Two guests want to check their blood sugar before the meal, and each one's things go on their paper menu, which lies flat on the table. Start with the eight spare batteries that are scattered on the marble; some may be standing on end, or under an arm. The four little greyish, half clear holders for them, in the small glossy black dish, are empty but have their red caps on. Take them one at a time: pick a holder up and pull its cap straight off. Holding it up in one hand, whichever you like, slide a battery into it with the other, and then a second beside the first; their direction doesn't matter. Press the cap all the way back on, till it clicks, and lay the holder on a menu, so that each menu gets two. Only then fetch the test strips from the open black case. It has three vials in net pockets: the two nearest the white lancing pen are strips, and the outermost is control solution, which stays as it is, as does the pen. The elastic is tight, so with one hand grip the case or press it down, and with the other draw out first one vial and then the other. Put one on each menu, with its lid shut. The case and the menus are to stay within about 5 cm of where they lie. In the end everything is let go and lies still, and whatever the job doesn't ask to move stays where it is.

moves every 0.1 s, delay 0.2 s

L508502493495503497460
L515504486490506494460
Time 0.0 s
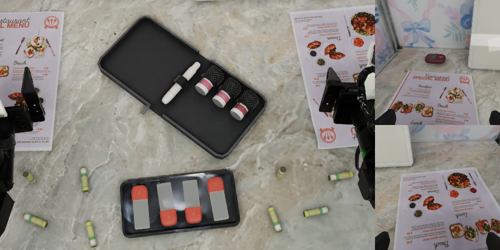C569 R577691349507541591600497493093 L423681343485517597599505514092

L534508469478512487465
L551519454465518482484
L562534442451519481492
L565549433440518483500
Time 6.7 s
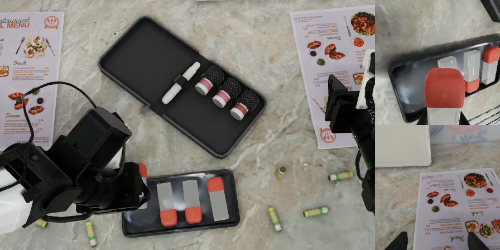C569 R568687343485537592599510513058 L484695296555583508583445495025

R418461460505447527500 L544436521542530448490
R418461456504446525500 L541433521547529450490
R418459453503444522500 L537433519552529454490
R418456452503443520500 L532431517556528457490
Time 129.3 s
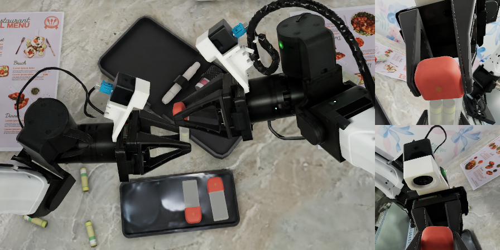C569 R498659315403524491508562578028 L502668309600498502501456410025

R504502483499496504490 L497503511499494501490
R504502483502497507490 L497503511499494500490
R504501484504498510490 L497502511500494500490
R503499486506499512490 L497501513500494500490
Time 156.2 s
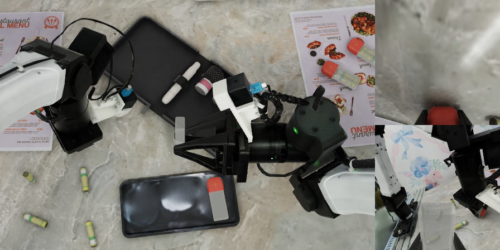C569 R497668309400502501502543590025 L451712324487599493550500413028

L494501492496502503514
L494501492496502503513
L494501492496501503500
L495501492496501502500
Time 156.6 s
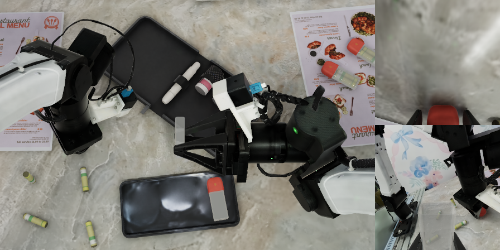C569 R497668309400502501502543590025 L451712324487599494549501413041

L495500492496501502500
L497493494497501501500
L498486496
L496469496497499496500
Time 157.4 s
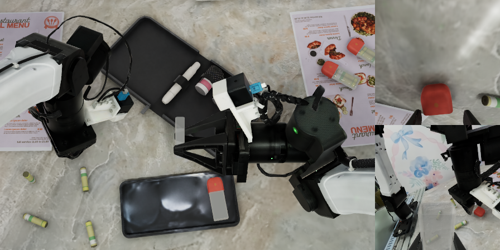C569 R497668309400502501502543590025 L448704321490598486548493413041

L480465467499495449500
L487480465510496446486
L492486472521495446486
L494494482536492452493
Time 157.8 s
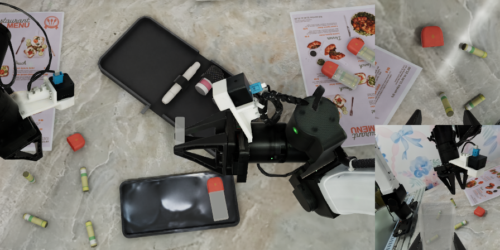C569 R497668309400502501502543590025 L435694311533593484552468421035

L493499494547489458500
L491505501555487469500
L486507507558485477500
L486503513552487487500
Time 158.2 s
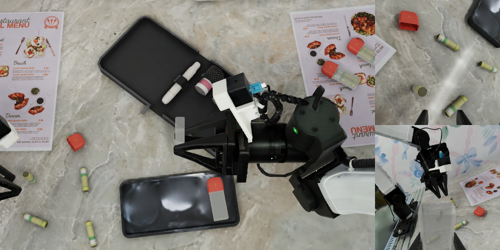C569 R497668309400502501502543590025 L430699298569570517553466423028

L486499516545490495500
L490493517533495500500
L493491515523498502500
L494490513516499501500
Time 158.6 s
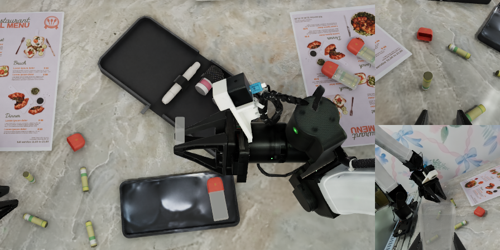C569 R497668309400502501502543590025 L428703297572550549561488422028

L496491510511498500500
L497492509508498499500
L496492508507497499500
L497493507505497499500
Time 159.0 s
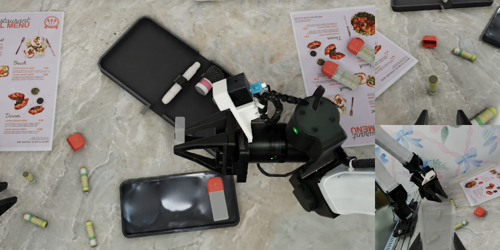C569 R497668309400502501502543590025 L427702299571547552561496421028

L498494505504498499500
L499496503
hold
hold
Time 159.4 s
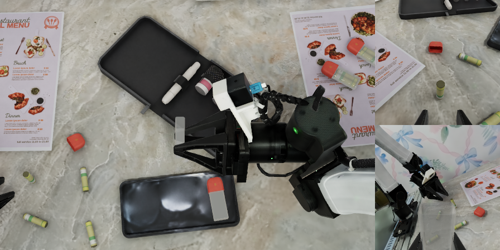C569 R497668309400502501502543590025 L426700300570544556562500422028

hold
hold
L502502501499499500500
L504503503
L510506507499498500500
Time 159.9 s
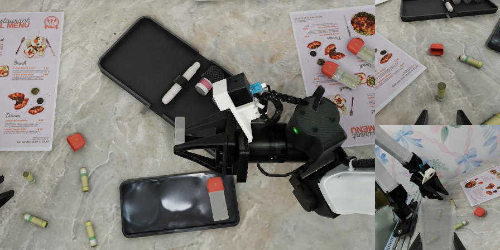C569 R497668309400502501502543590025 L426700301570544556563500422028

L514509511499497500500
L516511514499497499500
L513511519499496499500
L507508519500496499500
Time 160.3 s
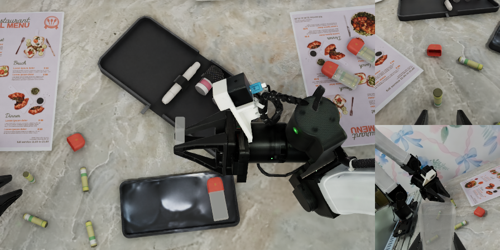C569 R497668309400502501502543590025 L431702302570545556563500422028

L503505518501496500500
L498502514502497501500
L498501510
L498501506
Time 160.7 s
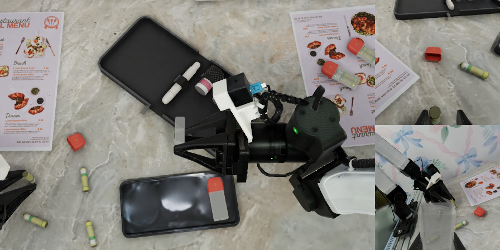C569 R497668309400502501502543590025 L434705305569544558565499424028

L500501503
L501502502
L501502501
L501502501
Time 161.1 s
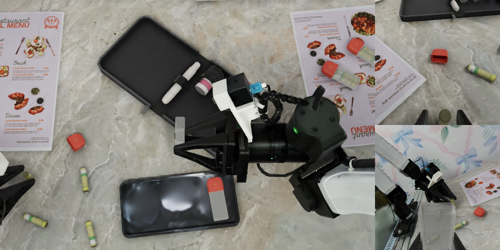C569 R497668309400502501502543590025 L433704307568544559565500424028

L501502500
L501502499
L500502499
L500502499
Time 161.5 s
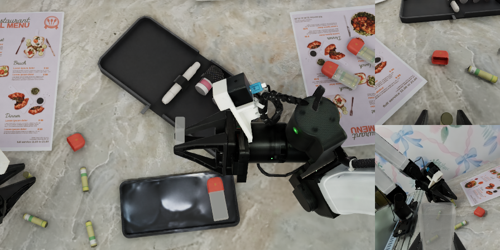C569 R497668309400502501502543590025 L433704307568543559565501424028

L499502499
hold
hold
hold
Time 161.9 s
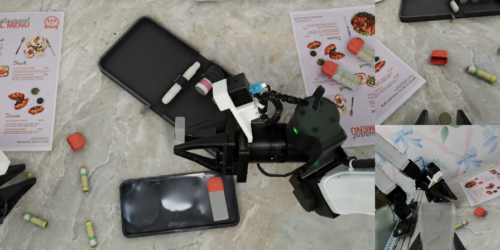C569 R497668309400502501502543590025 L434705307568544559565500424028

hold
L500500500500500500472
L500500500500500500472
L500500500500500500490
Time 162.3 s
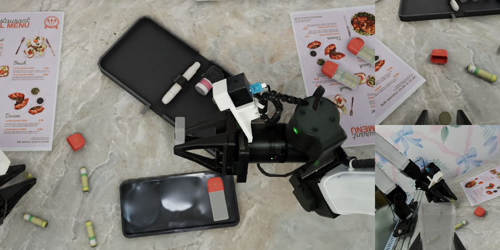C569 R497668309400502501502543590025 L433705307568544558565500424010

L500500500500500500492
L500500500500500500492
L500500500500500500492
L500492500
L500485499
L505466501499502499492
L509451504498504499492
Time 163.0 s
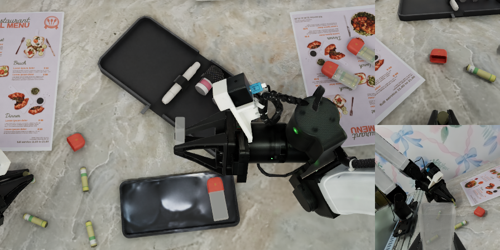C569 R497668309400502501502543590025 L434704306568544558565499424009

L526442507494510496492
L542441506487515492492
L554444506481518490492
L555444508478518491492
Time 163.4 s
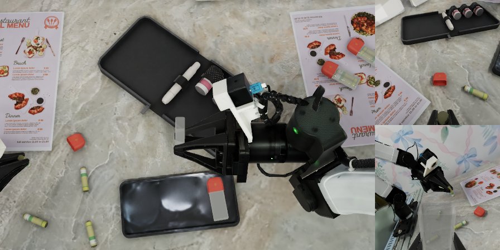C569 R497668309400502501502543590025 L440686310574544551555503416009

L555444510478517493492
L555444512478517495492
L555444512479517497492
L554444511479518498492
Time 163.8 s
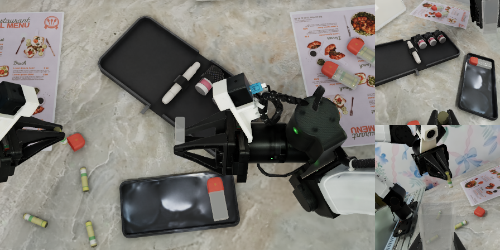C569 R497668309400502501502543590025 L459667315587544522532486406009

L554444509479518500492
L553445507479519501492
L549455500481517503492
L544466494483514505492
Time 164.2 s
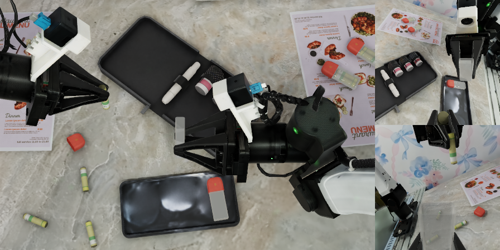C569 R497668309400502501502543590025 L478649324589545496510471405009

L537484486486510508492
L532496485490507510492
L526507487493505512492
L522512491496503513492
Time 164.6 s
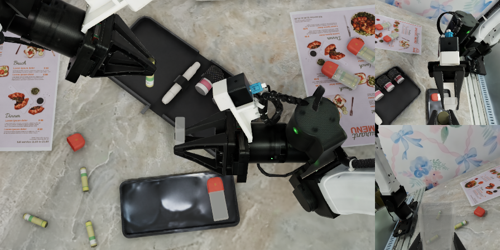C569 R497668309400502501502543590025 L493641323584549477497461408009

L516516493498502513492
L510518493499502513492
L505515495500502511492
L503511498500501508492
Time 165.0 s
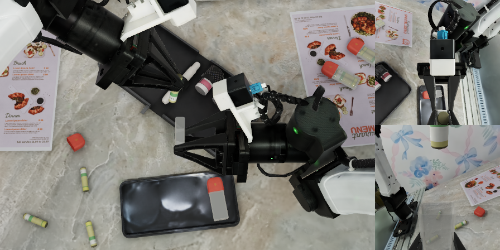C569 R497668309400502501502543590025 L500646319576557471497458410009

L501506500500500505492
L501502500
hold
L502499501
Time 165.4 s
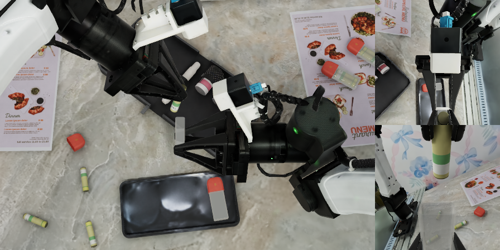C569 R497668309400502501502543590025 L500649319572562470499457410009

L503498501
L503498500
L503498501
hold
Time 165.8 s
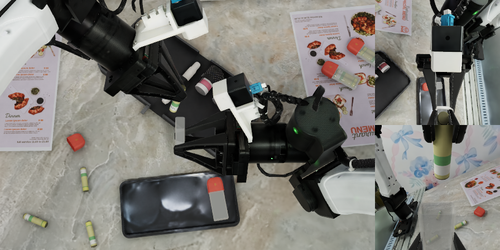C569 R497668309400502501502543590025 L500649319572563470499457410009

hold
hold
hold
hold
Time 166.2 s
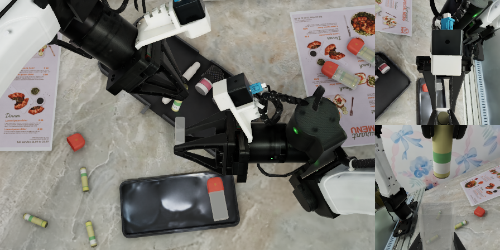C569 R497668309400502501502543590025 L500649319572563470500457410009

L500504497
L500508494
L499513491
L498512490
R500501500 L498505491503500498492
R499498501502501501490 L497504491503500499492
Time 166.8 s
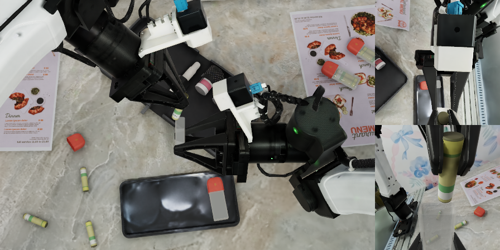C569 R497669308400502501502544590025 L501655317571563467501453411009

R499498501503501502490 L498506491
R499498501503501502490 L498509490500500502492
R501496502504501502490 L501507490
R502493502504501502490 L504504490
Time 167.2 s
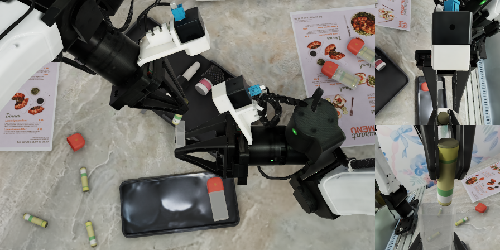C569 R497671308400503500502546589025 L501656317572563469500456410009

R503491502505501502490 L506502491
R504492502504502502490 L507502492
R504492502504501502490 L506501494499498498492
R504492501504501502490 L505501494499497494492
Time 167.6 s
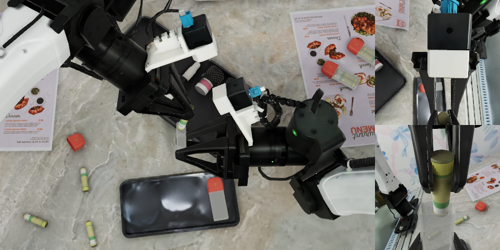C569 R498671308400503500502546589025 L503657316571564469501456410009

R502491501504501502490 L502500494499495489492
R501489502505501503490 L500497494499493485492
R501487504506501503490 L499495496499492481492
R501487505506502503490 L499495498498492480492
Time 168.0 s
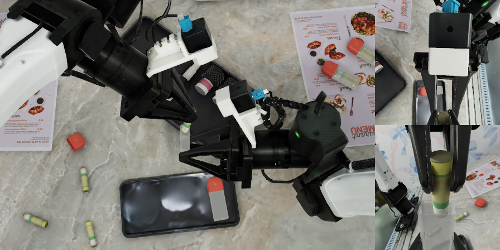C569 R499673307400504500502547588025 L503659315576559473503456410009

R500487505506502503490 L498498497498494483492
R498488505506502503490 L496501497499496487492
R496490504505502503490 L494505495501497491492
R494493503504501502490 L491508494501498493492
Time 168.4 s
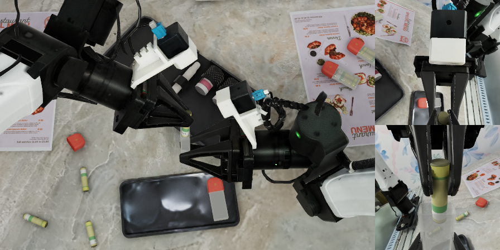C569 R499672307400503500501546589025 L502660314586546478502454411009

R493496501503501501490 L491505495502499495492
R493498502 L491503497501499496492
R494499502502501501490 L493500498502499497492
R495500502 L494497499502500497492
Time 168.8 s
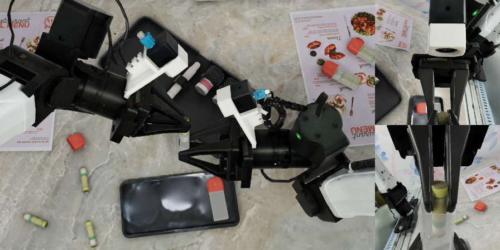C569 R498671308400502501502545589025 L501661313589541480500455410009

R495499501 L494497498502500498492
R496498501 L494497498
R496498501 L495497498
R496499501 L495497498
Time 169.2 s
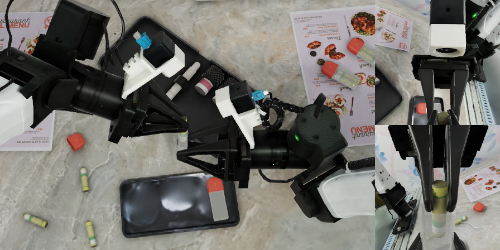C569 R498672308400502502503544590025 L501661313590540480500456410009

R496499501 L495497498
R497499501 L495497498
R498499500 L496498497
L497499496
L498501497
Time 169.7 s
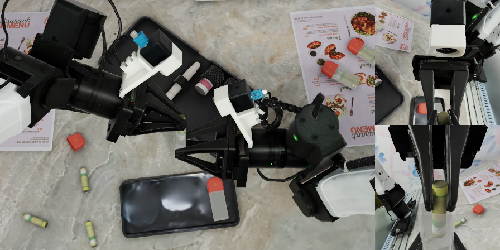C569 R497671308400501502502542591025 L500660313590539481500457410009

L499501498
hold
hold
hold
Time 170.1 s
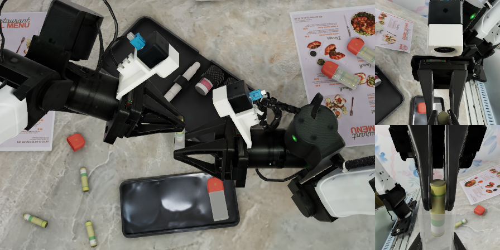C569 R497671308400501502502543590025 L500660312590539481499457410009

R500503497498498499490 L501499500501500499520
R500506495496497498490 L501498502501500499520
R500508493495497497490 L501497503502499499515
R500509491495496497490 L502496506504499499500
R500509492495496497490 L495494507504499499500
R501507493496497498490 L489492508505499499500
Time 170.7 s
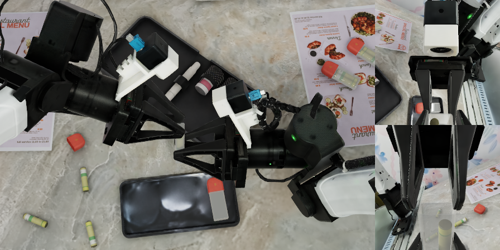C569 R497672308400502501502544590025 L500661312590538480499457410027

R501502497497498499490 L474497506507499503500
R501496500499499499490 L462499502511500506500
R501491503500500500490 L452512491517503515500
R502488504500500500490 L446525483523505523500
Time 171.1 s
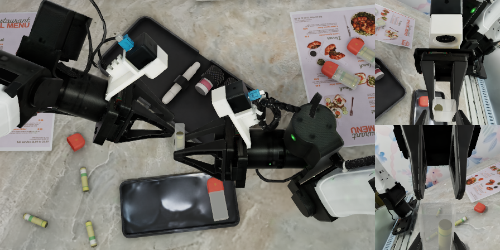C569 R497671308400502501502544590025 L493662313589541482501458409027

R502491502 L442540475526509531500
R503496499 L437551471526511537500
R502501497 L435556472525515540500
R502502496497499498490 L432557474525517543500
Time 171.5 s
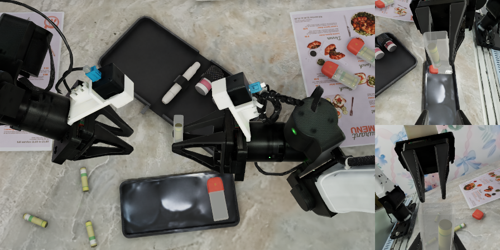C569 R496668310400500502502541591025 L477670305576564489504479402027

R502502496 L431556477523521544500
R502501496 L429554478521524545500
R502501496 L431550481517526544500
R502502497 L434546482515527543500
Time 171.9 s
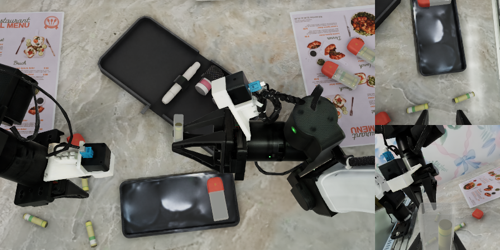C569 R497668310400501502502543590025 L458687294544590494491498400027

R501503497 L447534489511523535500
R501503497 L458523496510518528500
R501502497 L474510506508511517500
R501502497 L486503510507507510500
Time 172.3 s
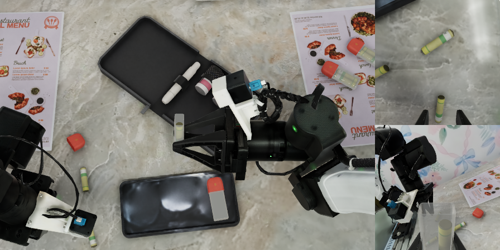C569 R497668310400502502503544590025 L442701284509599494467497406027

L493499511506504506500
L496498510505502504500
L497498508504501503500
L498498507503501503500
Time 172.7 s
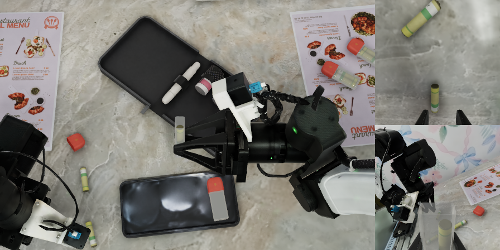C569 R497669309400502502503544590025 L439702285502600496463498407027

L499498506503500502500
L500498505
L500498504
L501498503
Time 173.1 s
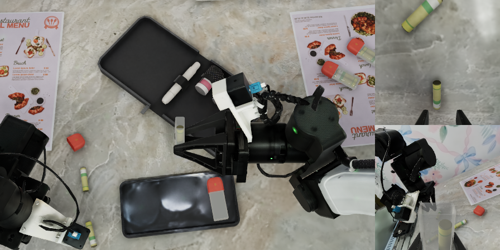C569 R497669309400502502503544590025 L438702286500600499462498408027

L501498502
L502498502
hold
hold
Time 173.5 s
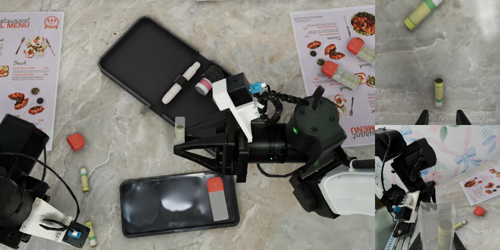C569 R497669309400502502502544590025 L438701287499600499462499408027

hold
hold
L501502500
L501503500
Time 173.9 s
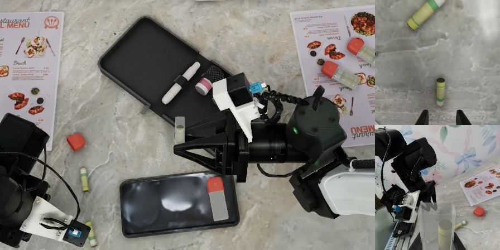C569 R497668309400502502502544590025 L438701287499600500462500408027

L502508501499501500500
L502512501
L501518500
L500522498
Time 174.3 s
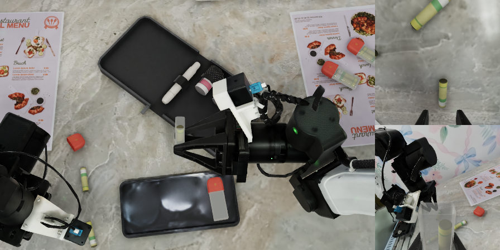C569 R497668309400502502502544590025 L439702288500600500462500408027

L499525496
L499525497
L499520498
L500515499
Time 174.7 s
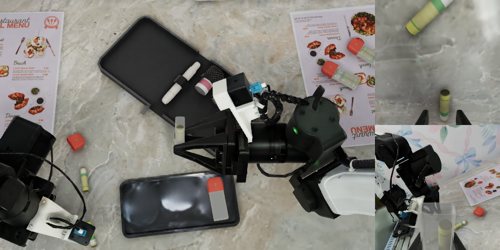C569 R497668309400502502502544590025 L439708288499600499462499408027

L499510498
L499508497
L498507495
L497506494
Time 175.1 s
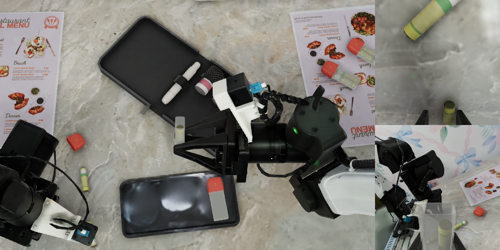C569 R497668309400502502502544590025 L440710289500600501462501408027

L497506493498502501500
L497506493498502501500
L497504494
L498502497
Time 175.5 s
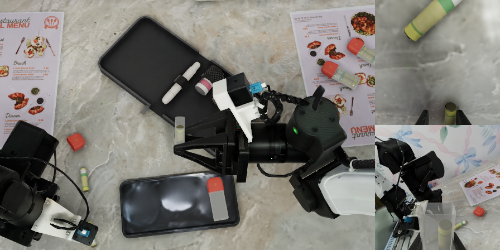C569 R497668309400502502502544590025 L439711288500600500462500408027

hold
hold
hold
hold
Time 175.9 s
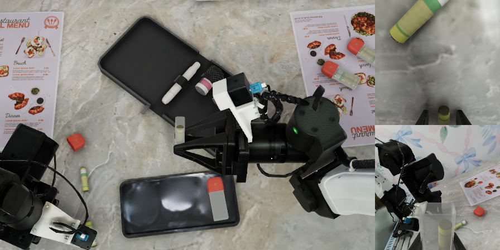C569 R497668309400502502502544590025 L439712287500600500460499408027

hold
L500500500500499500472
L500500500500499500472
L500500500500499500490
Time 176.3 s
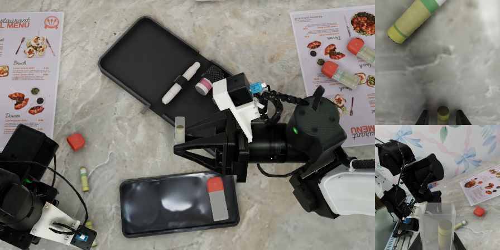C569 R497668309400502502502544590025 L439712287500600500460499408009

L500500500500499500491
L500500500500500500491
L500500500500500500492
L500492500
L500484500
L506465504499496496492
L513448509498493491492
L527436517495485480492
